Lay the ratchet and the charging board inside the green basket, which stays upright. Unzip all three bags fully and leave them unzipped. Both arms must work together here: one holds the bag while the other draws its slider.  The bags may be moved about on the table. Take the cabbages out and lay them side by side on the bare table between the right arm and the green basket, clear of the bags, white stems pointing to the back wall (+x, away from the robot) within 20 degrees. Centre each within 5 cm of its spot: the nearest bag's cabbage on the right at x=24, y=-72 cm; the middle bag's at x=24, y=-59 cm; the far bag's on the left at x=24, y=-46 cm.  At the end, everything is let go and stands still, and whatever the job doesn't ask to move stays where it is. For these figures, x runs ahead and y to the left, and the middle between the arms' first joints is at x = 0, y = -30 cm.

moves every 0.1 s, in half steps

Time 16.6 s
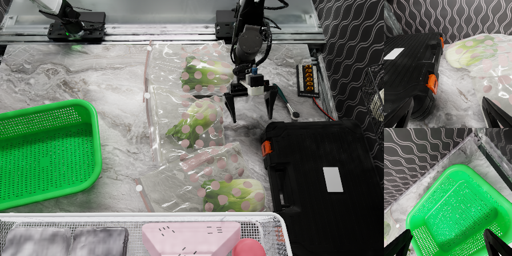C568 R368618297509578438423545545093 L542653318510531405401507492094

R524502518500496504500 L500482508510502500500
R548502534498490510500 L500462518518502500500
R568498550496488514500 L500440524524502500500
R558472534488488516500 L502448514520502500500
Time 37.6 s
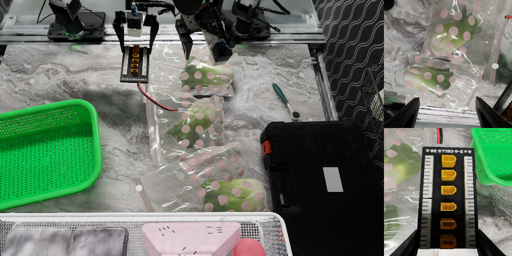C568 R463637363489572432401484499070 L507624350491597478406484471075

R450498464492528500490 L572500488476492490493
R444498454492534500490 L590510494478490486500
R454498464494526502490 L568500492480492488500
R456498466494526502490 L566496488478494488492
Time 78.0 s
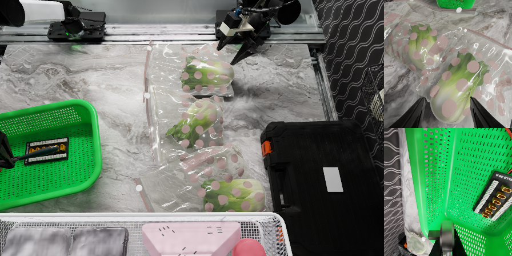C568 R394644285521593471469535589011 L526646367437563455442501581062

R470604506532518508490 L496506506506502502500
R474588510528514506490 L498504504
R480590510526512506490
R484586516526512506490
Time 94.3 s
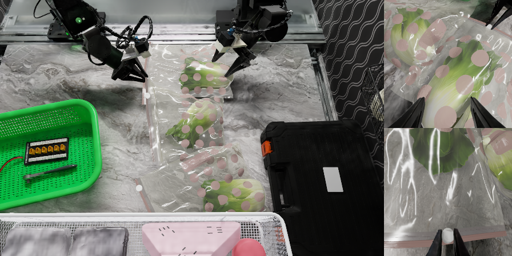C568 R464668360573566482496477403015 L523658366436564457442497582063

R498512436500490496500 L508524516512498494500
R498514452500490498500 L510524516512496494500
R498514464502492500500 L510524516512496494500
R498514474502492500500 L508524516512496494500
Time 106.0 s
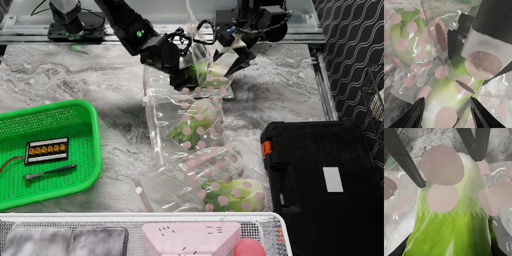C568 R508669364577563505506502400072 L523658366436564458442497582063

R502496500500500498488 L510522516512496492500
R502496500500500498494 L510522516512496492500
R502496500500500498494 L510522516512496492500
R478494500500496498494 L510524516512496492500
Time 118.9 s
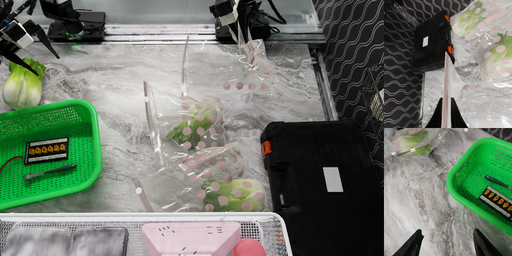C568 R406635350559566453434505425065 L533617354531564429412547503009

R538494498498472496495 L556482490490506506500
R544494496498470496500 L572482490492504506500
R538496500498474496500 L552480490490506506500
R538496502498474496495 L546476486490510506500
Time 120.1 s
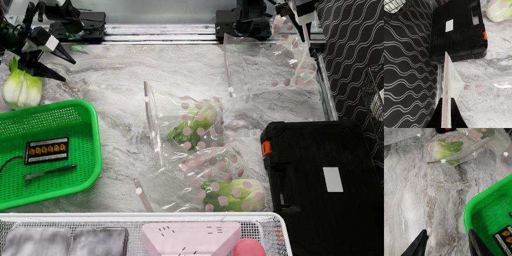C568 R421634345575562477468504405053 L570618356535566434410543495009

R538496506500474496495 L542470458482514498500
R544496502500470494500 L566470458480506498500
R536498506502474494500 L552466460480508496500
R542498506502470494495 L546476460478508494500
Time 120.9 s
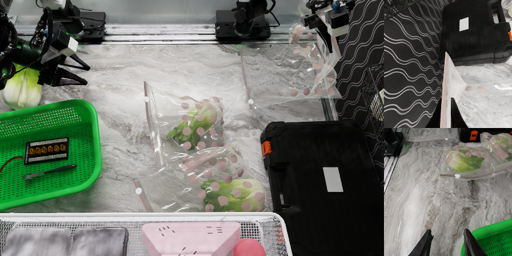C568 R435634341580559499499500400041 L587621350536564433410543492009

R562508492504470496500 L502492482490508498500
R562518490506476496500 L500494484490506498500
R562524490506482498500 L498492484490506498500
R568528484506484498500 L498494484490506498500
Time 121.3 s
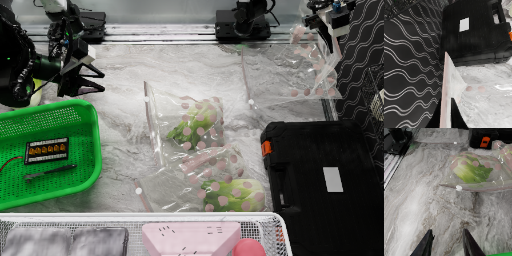C568 R445637337580559510513499401039 L588621350536564433410543492009

R556526486506488498500 L498494484492506498500
R544526486506494498500 L498496482492506500500
R536522488506498498500 L498494484492506500500
R536522490506500498500 L498492484490506498500
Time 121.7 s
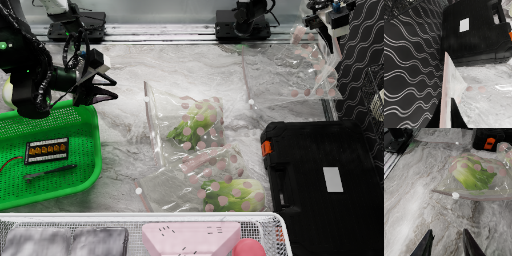C568 R451641334580558513517498402039 L588621350536564432410543493009

R534520492508500498500 L498494486492506500500
R530518494508500500500 L498494488492504500500
R526516494508500500500 L496494488492504502500
R524516496508500500500 L496494488492504502500
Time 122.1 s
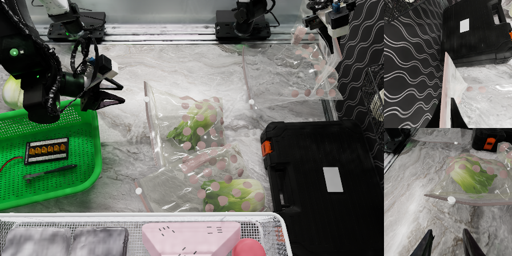C568 R455643332580558513518498402039 L588621349537563432410544493009

R522516498508500500500 L496494488492504502500
R520516500508500500500 L496494488492504502500
R520514500508500500500 L496494488492504502500
R516510502508500500500 L496496488492504502500
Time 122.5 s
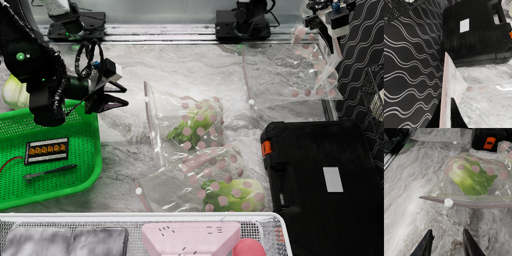C568 R457645331580558514518499402039 L588621349537563432411544493009

R512508504508500500500 L496496488492504502500
R510506506508500500500 L496496488494504502500
R508506506508500500500 L496496488494504502500
R508506506508500500500 L496494488492504502500
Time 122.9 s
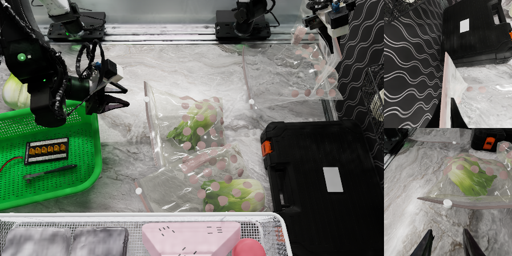C568 R457645331580558514517499402039 L588621350537563432411544493009

R508506508508500500500 L496494488492504502500
R508506508506500500500 L496494488492504502500
R506504506 L496494488492504502500
R502502504 L496494488492504502500
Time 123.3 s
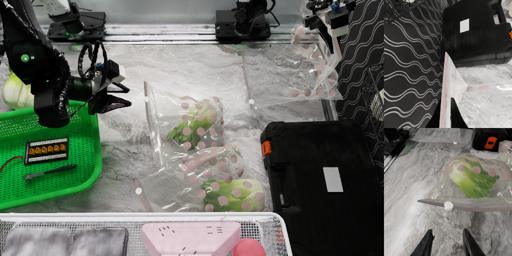C568 R458645331580558515518501402039 L588621350537563432411544493009

L496494488492504502500
L496494488492504502500
R498504502 L496494488494504502500
R498504502 L496494488494504502500
R498504502 L496494488492504502500
R498504502 L496494488492504502500
R498504502 L496494488492504502500
R498504502 L496494488492504502500
L496494488492504502500
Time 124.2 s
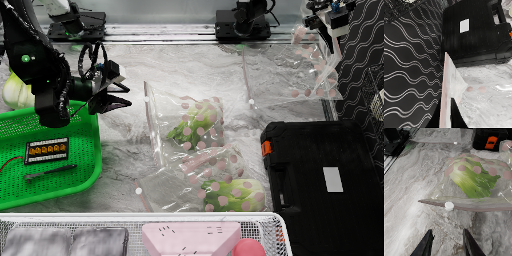C568 R458646332580557515517502402039 L588621349537563432411544493009

L496494488492504502500
L496494488494504502500
L496494488494504502500
R516516496 L496494488492504502540
R534532492496502500500 L496494488492504502540
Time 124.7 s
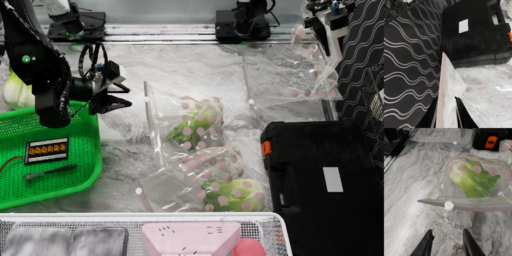C568 R459646332581557515517501402039 L588622349536563431410544494024

R548546498498502500500 L498490490494502502540
R554548502 L500494500498500502519
R546532498 L496466512500498502511
R534516494496504502500 L492440522
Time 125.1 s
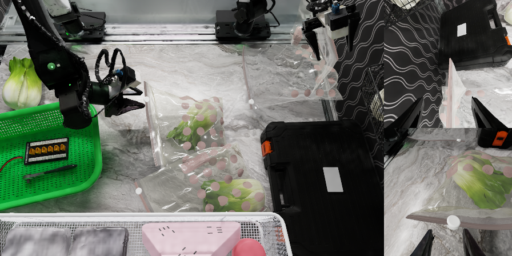C568 R466654334581557517518503402039 L587621348533563430410542495065

R528508494 L490414530
R518504494 L470404534498506500500
R510504494 L450418542500516504500
R504502492 L442442542502518506500
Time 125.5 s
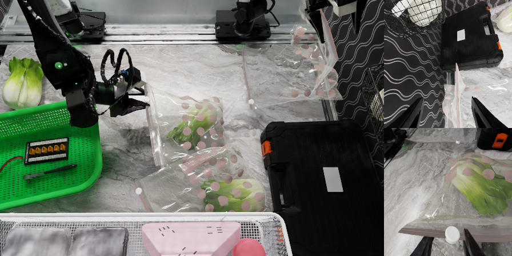C568 R469654334581556517518503402039 L585610351532562429409541496065

R500502492 L426468544506528508500
R500502492 L414488540506536508500
R500502492 L426496532506532506500
R500502494 L420496532504536506500
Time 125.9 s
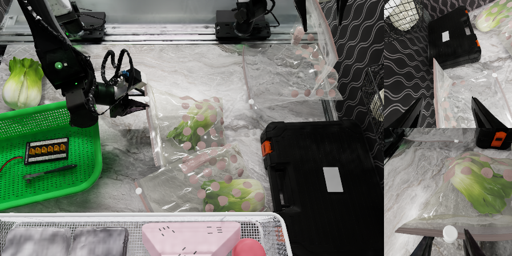C568 R469654334581557515517503401039 L574609357518566427407536510065

L412498530504540508500
L424496526502536506500
L418496528502538508500
L414500532504540508500
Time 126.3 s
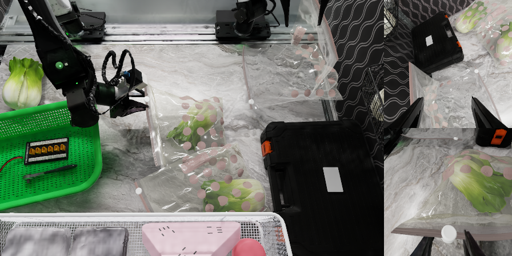C568 R469655333580558515516502401039 L564610360502569427409531526065

R500496500 L424500528502536508500
R500496500 L418502532504538508500
R502496500 L414504534504540510500
R500496500 L424504530504536508500
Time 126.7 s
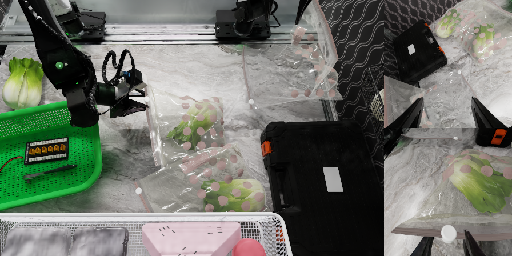C568 R469655333580558515516502401039 L554610363488570429413527541065

R500496500 L422508534504536510500
R500496500 L416510536504538510500
R500496500 L426506534504534508500
R500496500 L424506536504534510500
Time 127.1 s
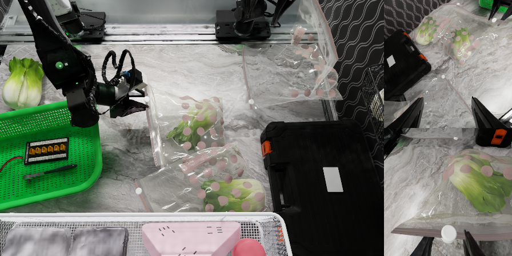C568 R469655333580558515516502401039 L541613367471571436422521559065

R500496500 L422508536504534512500
R500496500 L432506532504530510500
L432510534504530512500
L430514534504532512500
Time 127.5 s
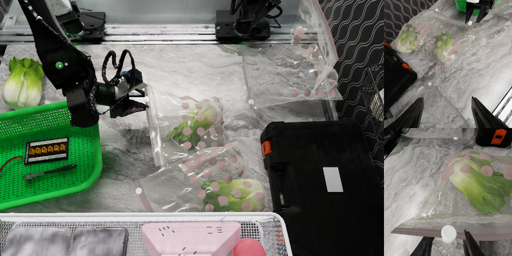C568 R469655333580558515516502401039 L531616372457571445433515573065

L444512530504528510500
R500496500 L444516528502530512500
L444522524500532514500
L452520522500528512500
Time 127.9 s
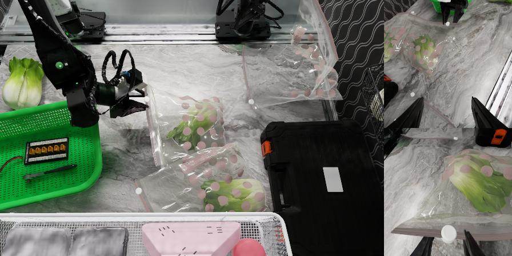C568 R469655333580558515516502401039 L523622376445572457445508583065

L452526522498530514500
L452530520496534514500
L458530520496530512500
L460532520494534514500
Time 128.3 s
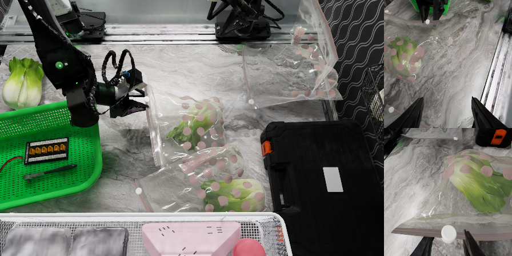C568 R469655333580558514516502401039 L517630379436570468457501590065

L462530516492534514500
L462536518494534514500
L470518514492528510500
L474508510490524510500
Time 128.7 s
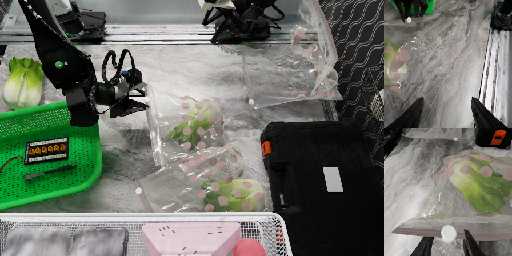C568 R469655333580558514516502401039 L513638382430568478468498595065

L476506508490522510500
L476512510494522510500
L478512510496520508500
L480504508494516508500
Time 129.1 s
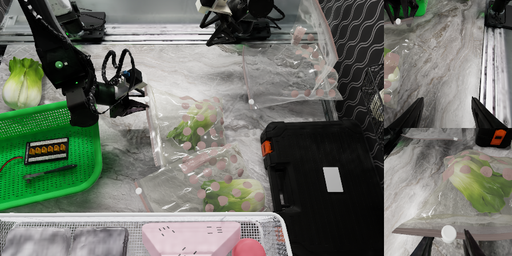C568 R469655333580558514516502401039 L511641383427566483475497597065

L482500510492516508500
L484500510494514508500
L484502510494514508500
L484502510496514508500
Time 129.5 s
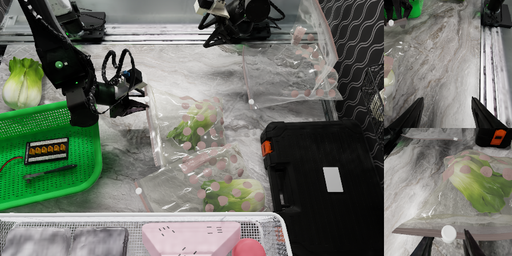C568 R469655333580558514516502401039 L510644384425565486480497598065

L488498508496512506500
L490492506496510506500
L492488506494508504500
L492488506496506504500
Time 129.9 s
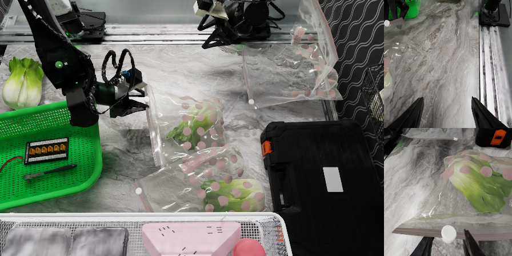C568 R469655333580558514516502401039 L509645384424564488482497598065

L492488506496506504500
L494488506496506504500
L494488504496504504500
L496490504
